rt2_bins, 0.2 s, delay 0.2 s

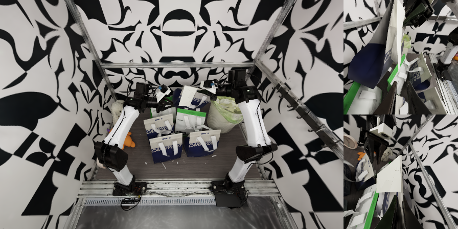R 405 -107 458, 46 81 -37, 78 -16 61, 10. L 372 50 379, 18 -93 -31, -98 -21 5, 22. Camera -118 61 893, 63 -2 -78, -1 -100 1

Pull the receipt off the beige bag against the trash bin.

0 128 128 128 128 128 128 255 136 120 126 121 130 122 196
